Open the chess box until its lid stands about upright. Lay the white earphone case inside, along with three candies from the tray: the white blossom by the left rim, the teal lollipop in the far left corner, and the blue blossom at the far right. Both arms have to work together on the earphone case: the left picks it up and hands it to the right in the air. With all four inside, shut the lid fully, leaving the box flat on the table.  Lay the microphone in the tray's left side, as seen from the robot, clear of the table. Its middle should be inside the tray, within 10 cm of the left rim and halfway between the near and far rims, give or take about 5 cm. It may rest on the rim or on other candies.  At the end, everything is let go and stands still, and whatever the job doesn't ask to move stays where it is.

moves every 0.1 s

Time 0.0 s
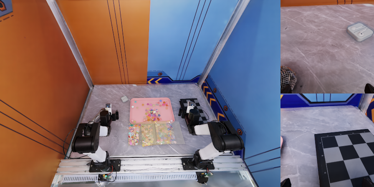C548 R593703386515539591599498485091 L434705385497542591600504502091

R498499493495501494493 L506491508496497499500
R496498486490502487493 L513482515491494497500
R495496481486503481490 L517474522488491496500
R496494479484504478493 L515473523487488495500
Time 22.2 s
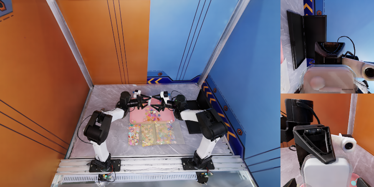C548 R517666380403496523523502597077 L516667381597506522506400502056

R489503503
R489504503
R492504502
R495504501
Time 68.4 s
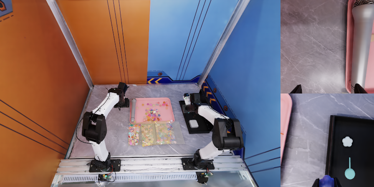C548 R592703386498584554599495512017 L461691385500595530600500501065

R529487482508494499500
R525488484508494499500
R519497487504494500500
R514507490500493501500
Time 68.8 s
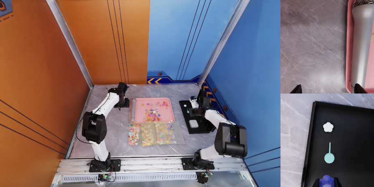C548 R602703380498583555599494513017 L461691385500595530600500501065

R506521495496494502500
R499535497492495504500
R494536498491496504500
R494527500493497504500
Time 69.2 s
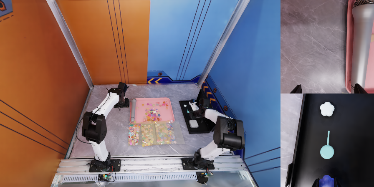C548 R604715378495589545599497516017 L461691385500595530600500501065

R495513503497498503500
R496505505500498502500
R496498507502498502500
R496496507502498502500
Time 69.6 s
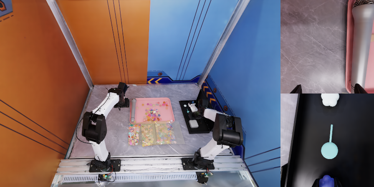C548 R604718377494591542599499517017 L461691385500595530600500501065

R496496507502499502520
R496496506502499502520
R496496505502499502513
R496495504
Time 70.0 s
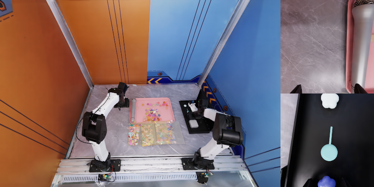C548 R604718378493590542599499517036 L461691385500595530600500501065

R497473503
R499451501502500500500
R504433494502502496508
R507425485501504493508
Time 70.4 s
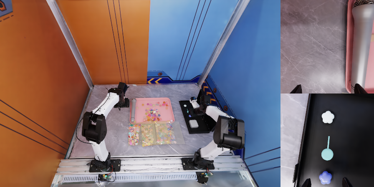C548 R604705380494589545599498517042 L461691385500595530600500501065

R511429474498507491511
R513436468494508490507
R513441464492509490510
R514440463492509489507
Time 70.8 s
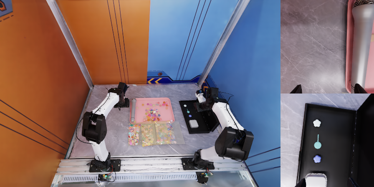C548 R608682376505589546599489511054 L461691385500595530600500501065

R517448465493509490508
R520455468494508491505
R526474473494507494500
R528488479495505496500
